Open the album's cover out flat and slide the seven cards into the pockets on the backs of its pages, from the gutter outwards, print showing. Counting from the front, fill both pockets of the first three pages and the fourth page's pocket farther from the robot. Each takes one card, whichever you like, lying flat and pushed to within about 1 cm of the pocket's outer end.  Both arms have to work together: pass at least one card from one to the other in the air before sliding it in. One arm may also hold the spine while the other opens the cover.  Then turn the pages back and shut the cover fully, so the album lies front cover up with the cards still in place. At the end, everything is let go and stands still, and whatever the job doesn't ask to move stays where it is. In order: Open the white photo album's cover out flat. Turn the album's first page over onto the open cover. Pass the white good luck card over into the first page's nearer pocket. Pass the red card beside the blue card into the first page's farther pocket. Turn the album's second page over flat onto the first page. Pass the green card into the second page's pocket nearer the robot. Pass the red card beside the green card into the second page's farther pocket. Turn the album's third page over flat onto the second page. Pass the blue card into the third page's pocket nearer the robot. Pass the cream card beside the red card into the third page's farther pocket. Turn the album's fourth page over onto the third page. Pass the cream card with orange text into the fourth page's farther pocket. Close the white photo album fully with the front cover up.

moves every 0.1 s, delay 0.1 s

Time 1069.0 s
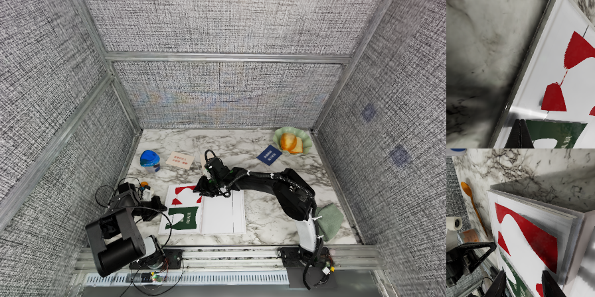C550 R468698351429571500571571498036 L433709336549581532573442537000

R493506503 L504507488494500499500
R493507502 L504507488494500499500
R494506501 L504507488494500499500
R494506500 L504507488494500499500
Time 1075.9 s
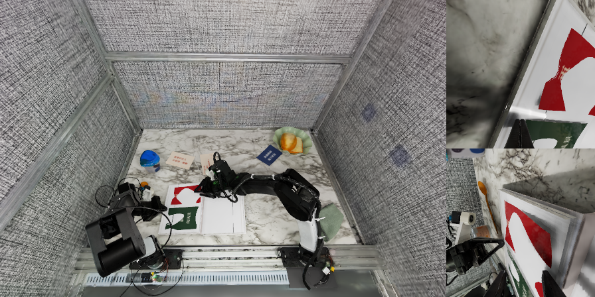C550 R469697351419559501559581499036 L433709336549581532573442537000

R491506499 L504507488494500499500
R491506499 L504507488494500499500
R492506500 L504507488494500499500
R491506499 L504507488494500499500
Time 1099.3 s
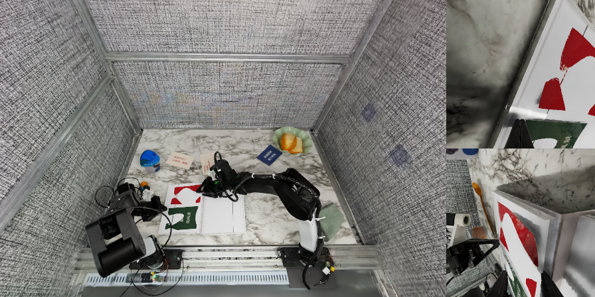C550 R471699352421562501562579499032 L433709336549581532572442537000

R496505502 L505507488494501499500
R496505501 L505507488493501499500
R497505501 L505507488493500499500
R497505501 L505507487493500499500
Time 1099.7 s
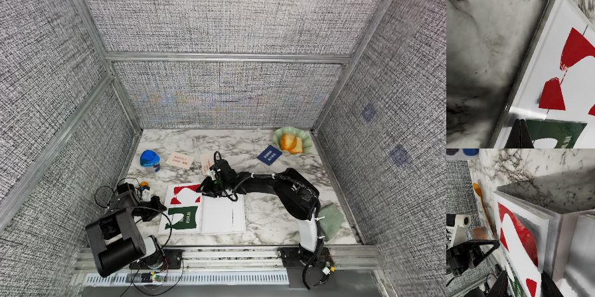C550 R470699352421561501561579499032 L432709336549581532572442537000

R497505500 L505507488494501499500
R497505501 L505507487493501499500
R497505500 L505507487493501499500
R497505500 L505507487493501499500
R497505500 L505507487493501499500
R497505500 L505507487493501499500
R497505500 L505507487493501499500
R498501501500499500500 L505507487493501499500
R499497502 L505507487493501499500
R498496501 L505507487493501499500
R497495501 L505507487493501499500
R496495502 L505507487493501499500
R496495502 L505507488493501499500
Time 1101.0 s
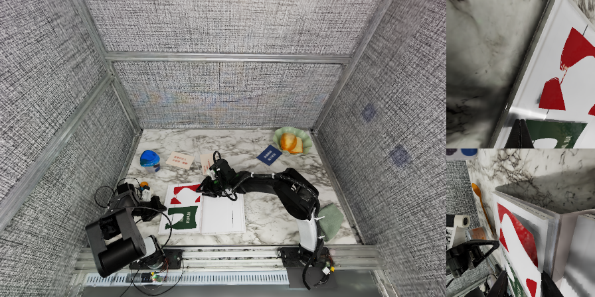C550 R470699352422562501562578498032 L432709336549581532572442537000

R496498502 L505507487493501499500
R497501501 L505507487493501499500
R497501501 L505507487493501499500
R497503502 L505507487493501499500
R496505501 L505507487493501499500
R495505501 L505507487493501499500
R494505502 L505507487493501499500
R492505501 L505507487493501499500
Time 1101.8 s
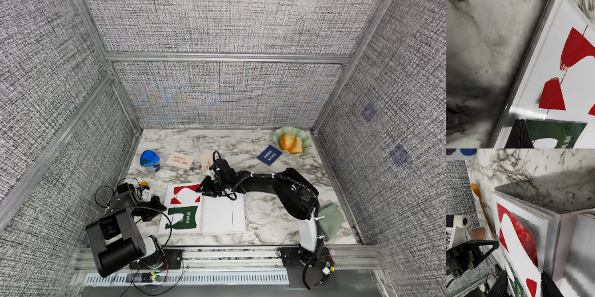C550 R470699353422563500563578498032 L432709336549581533572442537000

R490506501 L505507487493501499500
R491506500 L506507487493501499500
R492506499 L506507487493501499500
R494506498 L507507487493501498500
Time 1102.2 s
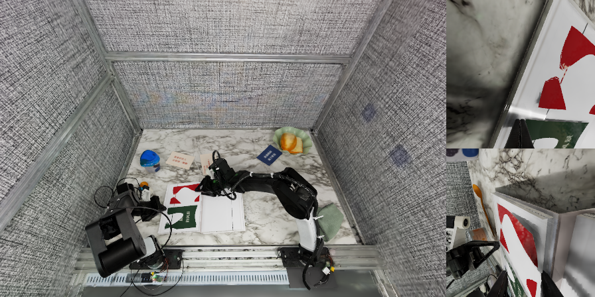C550 R469699353421562501562579498032 L432709336548581533573442537000

R494506498 L507507487493501498500
R494506498 L507507487493501498500
R494506498 L507507487493501498500
R494506498 L507507487493501498500
R494506498 L507507487493501498500
R494506498 L507507487493501498500
R494506498 L507507487493501498500
R494506498 L507507487493501498500
R494506498 L507507487493501498500
R494506498 L507507487493501498500
R499503499501498501500 L507507487493501498500
R504500501501497501500 L507507487493501498500
R505498501 L507507487493501498500
R505495501 L507507487493501498500
R503492499 L507507487493501498500
R502489498 L507507487493501498500
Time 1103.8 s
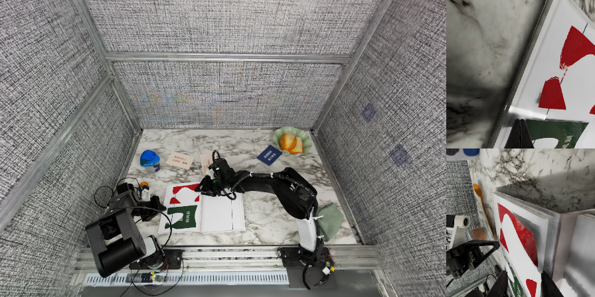C550 R469699353421562500562579500032 L432709336548582533573442537000

R498488499 L507507487493501498500
R496487500 L507507487493501498500
R494489500 L507507487493501498500
R491491501 L507507486493501498500
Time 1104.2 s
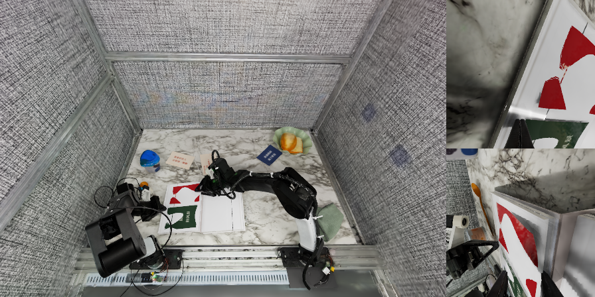C550 R469699353422563500563578499032 L432709336548581533573442537000

R492493501 L507507487493501498500
R492495501501499503500 L507507487493501498500
R493498501501499503500 L507507486493501498500
R494501501501499503500 L507507487493501498500
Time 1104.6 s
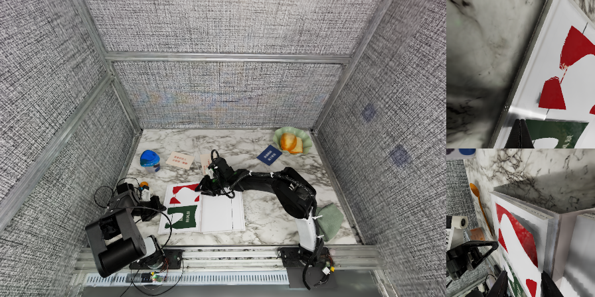C550 R469699354423564499564577499032 L432709336548582533573442537000

R495503501501499503500 L507507487493501498500
R496505501501499503500 L507507487493501498500
R496505501501499503500 L507507487493501498500
R496505500501499503500 L508507486493501498500
R494505500501499503500 L508507486493501498500
R493506500 L508507486493501498500
R491506499 L508507486493501498500
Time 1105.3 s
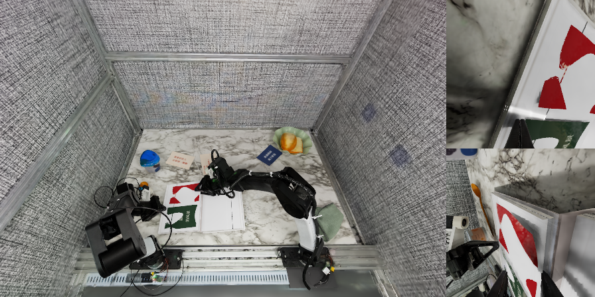C550 R469699354422563499563578499032 L432709336547582533573443537000

R490506499 L508507486493501498500
R491506498 L509507486493501497500
R492506497 L509507486493501497500
R493506496 L510507485492501497500
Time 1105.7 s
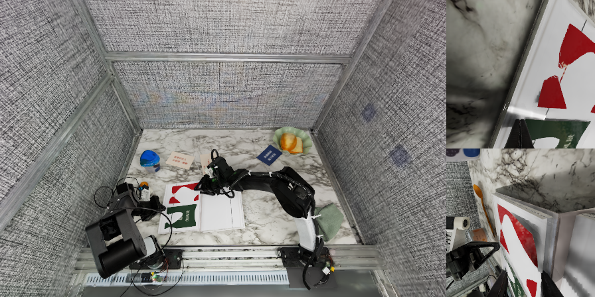C550 R468699355421562500562579500032 L431709336547582534573443537000

R493506496 L510507485492501497500
R493506496 L510507485492501497500
R493506496 L510507485492501497500
R493506496 L510507485492501497500
R493506496 L510507486492501497500
R493506496 L510507485492501497500
R493506496 L510507485492501496500
R493506496 L510507485492501496500
R493506495 L510507485492501497500
R493506496 L510507485492501497500
R498503498500497501500 L510507485492501496500
R504500501500496500500 L510507485492501496500
R506498501500496500500 L510507485492501497500
R508495501500497500500 L510507485492501497500
R506491499 L510507485492501496500
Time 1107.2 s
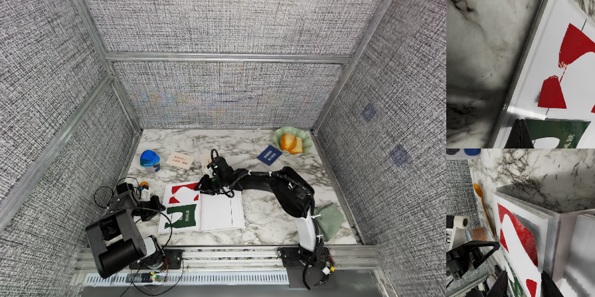C550 R468699355421562499562579502032 L431709336546582534574443537000

R504488498 L510507485492501496500
R501485498 L510507485492501496500
R497483498 L510507485492501497500
R493484499 L509507485492501497500
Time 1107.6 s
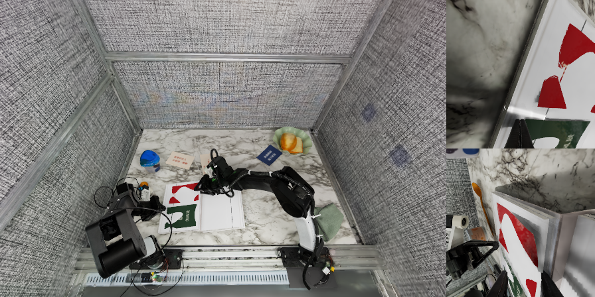C550 R468699355422563498563578501032 L431709336547582534573443537000

R490485501 L509507485492501497500
R489486501501499504500 L509507486492501497500
R487488501502499504500 L509507486492501497500
R485490501502499505500 L509507486493501497500
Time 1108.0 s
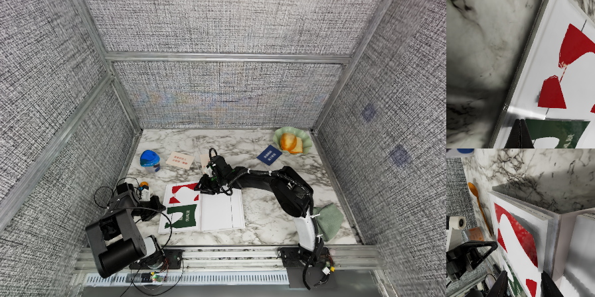C550 R468699355424565497565576500032 L431709336547582534573443537000

R484491501502499505500 L509507486492501497500
R485493501502499505500 L509507486492501497500
R487495499503498506500 L509507485492501497500
R487494498503497506500 L509507485492501497500
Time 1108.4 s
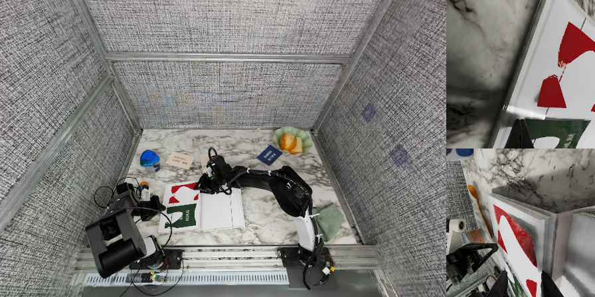C550 R468699356424565497565576498032 L431709336547582534573443537000

R487494498503497506500 L509507485492501497500
R488495498503497506500 L509507485492501497500
R487494498503497506500 L509507485492501497500
R487494498503497506500 L509507485492501497500
R487494498503497506500 L510507485492501497500
R487494498503497506500 L509507485492501497500
R488494498503497506500 L509507485492501497500
R488494498503497506500 L509507485492501497500
R488494498503497506500 L509507485492501497500
R487494498503497506500 L509507485492501497500
R487494498503497506500 L509507485492501497500
R487494498503497506500 L509507485492501497500
R495496499502499503500 L509507485492501497500
R502497499501499501500 L510507485492501497500
R505498499500500500500 L509507485492501497500
R507495499 L509507485492501497500
R510493499 L509507485492501497500
R512491499 L509507485492501497500
R514488499 L509507485492501497500
R513485497 L509507485492501497500
R512481497 L509507485492501497500
R512481497 L509507485492501497500
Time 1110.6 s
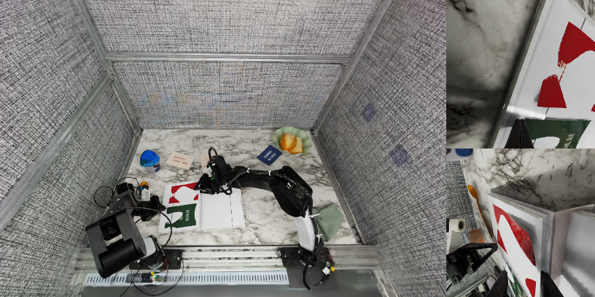C550 R468699355424565497566575498032 L431709336547582534573443537000

R511483497 L509507485492501497500
R511485498 L509507485492501497500
R510486498 L509507485492501497500
R510486498 L509507485492501497500
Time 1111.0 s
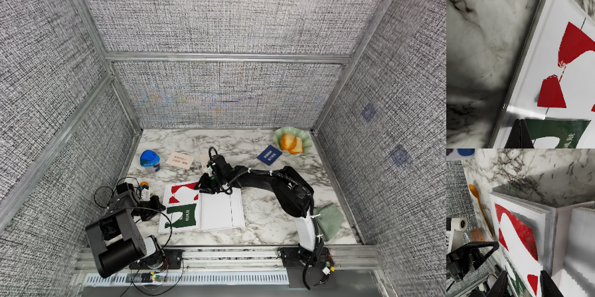C550 R468698355425566497566575498032 L431709336547582534573443537000

R510486498 L509507485492501497500
R509488498 L509507485492501497500
R506494498 L509507485492501497500
R503502497 L509507485492501497500
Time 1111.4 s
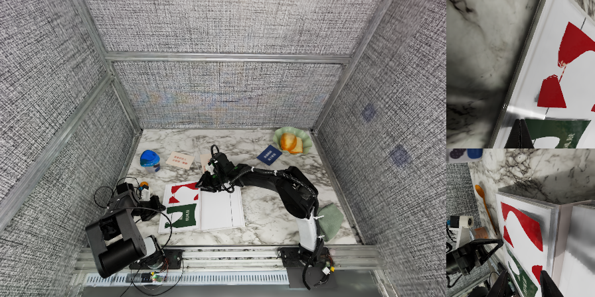C550 R470694356424565498565576499032 L431709336547582534573443537000

R502506497 L510507485492501497500
R501505498 L509507485492501497500
R500503499 L509507485492501497500
L509507485492501497500
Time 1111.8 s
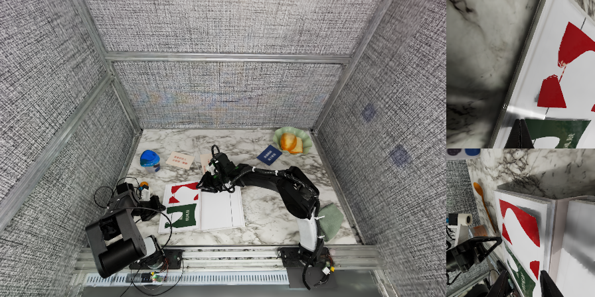C550 R471694355424565497565576499032 L431709336547582534573443537000

L509507485492501497500
L509507485492501497500
L509507485492501497500
L509507485492501497500
L509507485492501497500
L509507485492501497500
L509507485492501497500
L509507485492501497500
L509507485492501497500
R492499501501498503500 L510507485492501497500
R484497502503496506500 L509507485492501497500
R479500502503496505500 L509507485492501497500
R476504503503497504500 L509507485492501497500
R479505502502498503500 L509507485492501497500
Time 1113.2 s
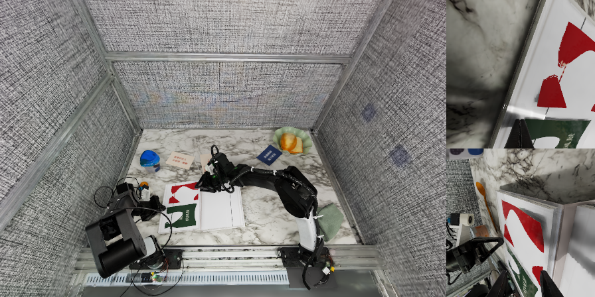C550 R469695355423563496563577500032 L431709336547582534573443537000

R483506500502498503500 L509507485492501497500
R489506500 L509507485492501497500
R492506502 L509507485492501497500
R494506501 L509507485492501497500
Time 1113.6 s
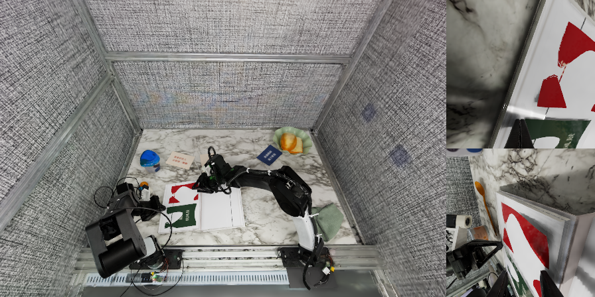C550 R466697356422562496562578502032 L431709336547582534573443537000

R497508500 L509507485492501497500
R499510499 L509507485492501497500
R500513499 L509507485492501497500
R500512499 L509507485492501497500
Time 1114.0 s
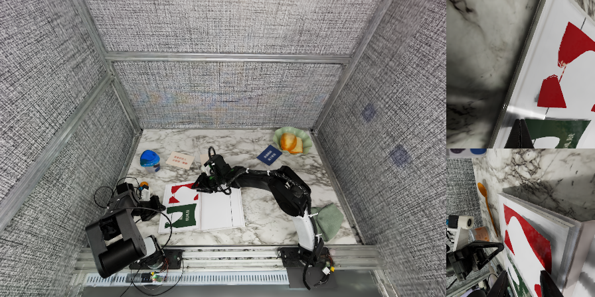C550 R465698356421561497561579503032 L431709336547582534573443537000

R500510499 L509507485492501497500
R499511499 L509507485492501497500
R497511498 L509507485492501497500
R495511499 L509507485492501497500
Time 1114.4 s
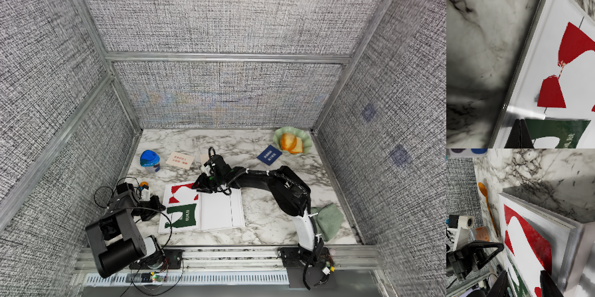C550 R465698356420560497560580504032 L431709336547582534573443537000

R494511498 L509507485492501497500
R494511498 L509507485492501497500
R495511498498501497500 L509507485492501497500
R497511498498501497500 L509507485492501497500
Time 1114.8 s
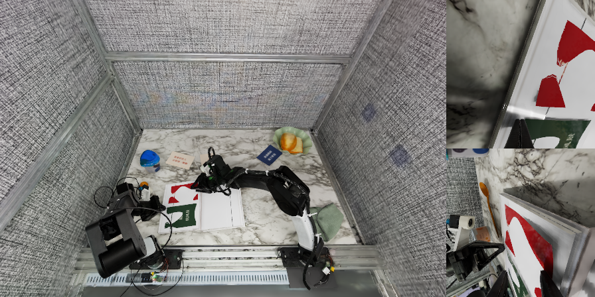C550 R464698356420559497559580505032 L431709336547582534573443537000

R498511498498501497500 L509507485492501497500
R498510498498501497500 L510507485492501497500
R498511498498501497500 L509507485492501497500
R499510498498501497500 L509507485492501497500
R500510498498501497500 L509507485492501497500
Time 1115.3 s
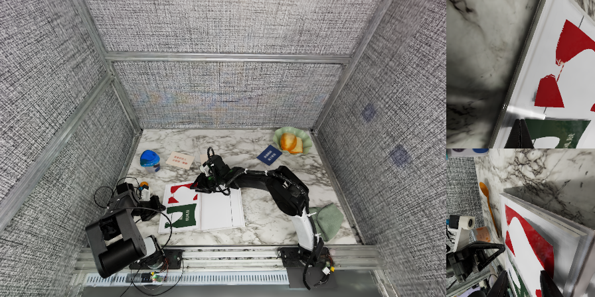C550 R463698356420560496559580504032 L431709336547582534573443537000

R500509498 L509507485492501497500
R500509498 L509507485492501497500
R500509498 L509507485492501497500
R500509498 L509507485492501497500
